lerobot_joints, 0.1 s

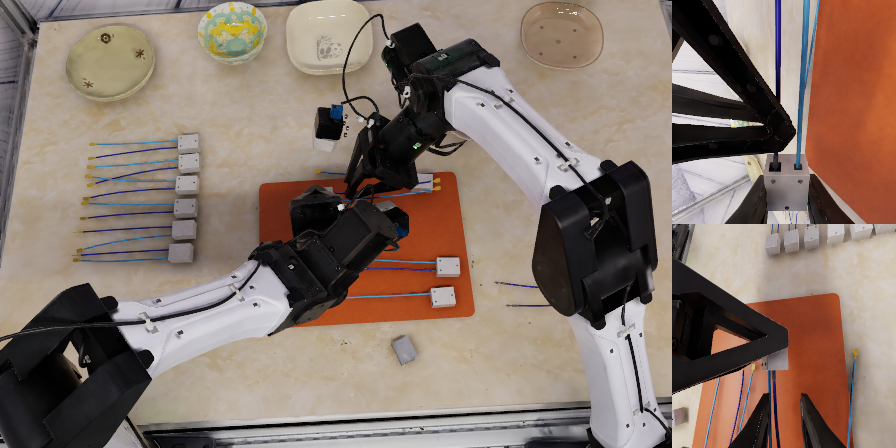R joints 28 135 118 -70 -43 -60, 365 19 98, -26 62 -74, 96 9 -26, 24. L joints -50 100 54 -9 -44 47, 342 70 93, 82 9 -57, -56 -5 -82, 24. Camera 6 12 853, 37 4 -93, 1 -100 -4
{"right_j1.pos": 28.3, "right_j2.pos": 135.2, "right_j3.pos": 118.4, "right_j4.pos": -70.3, "right_j5.pos": -42.8, "right_j6.pos": -60.4, "right_grip.pos": 25, "left_j1.pos": -50.2, "left_j2.pos": 100.2, "left_j3.pos": 53.9, "left_j4.pos": -8.6, "left_j5.pos": -43.8, "left_j6.pos": 46.6, "left_grip.pos": 25}

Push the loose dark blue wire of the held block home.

{"right_j1.pos": 29.1, "right_j2.pos": 132.9, "right_j3.pos": 118.0, "right_j4.pos": -70.2, "right_j5.pos": -43.9, "right_j6.pos": -59.2, "right_grip.pos": 25, "left_j1.pos": -50.2, "left_j2.pos": 100.2, "left_j3.pos": 54.0, "left_j4.pos": -8.6, "left_j5.pos": -43.8, "left_j6.pos": 46.6, "left_grip.pos": 0}
